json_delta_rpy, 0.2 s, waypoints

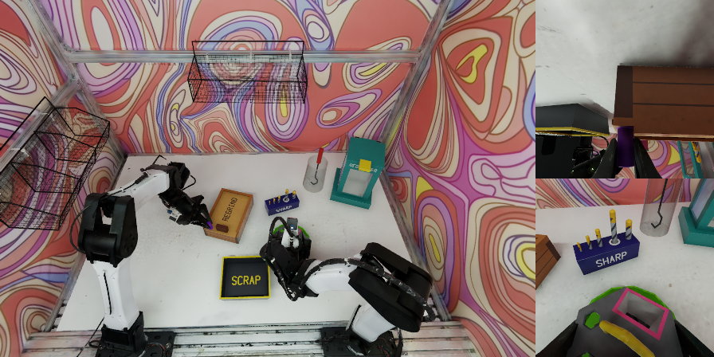R 293 -134 78, 90 -12 -43, -13 -99 0, 79. L 344 141 77, -19 -57 -80, 95 -30 -2, 13. Camera -124 -49 874, 64 -2 -77, -3 -100 0

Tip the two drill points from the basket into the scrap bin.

{"right": {"position": {"x": 0.1, "y": 0.1, "z": 3.1}, "grip": 0.43}, "left": {"position": {"x": 0.8, "y": -0.2, "z": -4.3}, "rotation": {"roll": 0.7, "pitch": -0.7, "yaw": -0.2}, "grip": 0.00}}
